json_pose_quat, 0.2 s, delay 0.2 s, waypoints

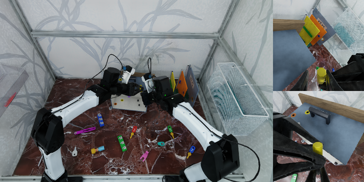R 377 -95 262, 64 49 -59, 51 -84 -15, 5. L 402 -77 278, 34 -86 -38, -64 -51 58, 31. Camera -151 -43 902, 65 -2 -76, -1 -100 2
{"right": {"position": [0.377, -0.095, 0.262], "rotation": [0.185, -0.866, -0.208, -0.415], "gripper": 0.005}, "left": {"position": [0.402, -0.077, 0.278], "rotation": [0.448, 0.803, -0.212, 0.333], "gripper": 0.031}}

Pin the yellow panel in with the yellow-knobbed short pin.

{"right": {"position": [0.377, -0.096, 0.262], "rotation": [0.181, -0.868, -0.210, -0.413], "gripper": 0.000}, "left": {"position": [0.406, -0.079, 0.289], "rotation": [0.451, 0.798, -0.203, 0.343]}}
